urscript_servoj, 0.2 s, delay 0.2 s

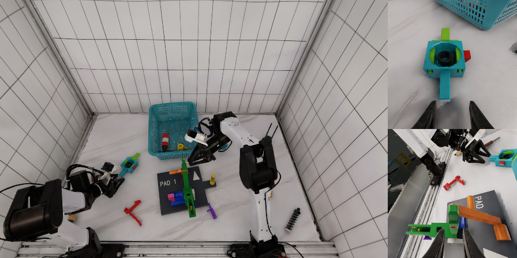R joints 18 124 106 -93 -62 -80, 301 -52 183, -43 79 -43, 84 19 -50, 22. L joints 18 89 15 30 40 31, 303 287 26, 71 -45 -54, -52 -85 3, 39. Camera -123 -60 886, 65 0 -76, 0 -100 0
servoj([0.3069, 2.1583, 1.8423, -1.6156, -1.0883, -1.3936]) # right
rq_move(195) # right
servoj([0.3175, 1.5546, 0.2562, 0.5251, 0.7043, 0.5483]) # left
rq_move(149) # left

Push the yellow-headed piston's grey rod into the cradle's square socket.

rq_move(196) # right
servoj([0.2621, 1.6470, 0.2987, 0.6288, 0.6225, 0.4747]) # left
rq_move(152) # left
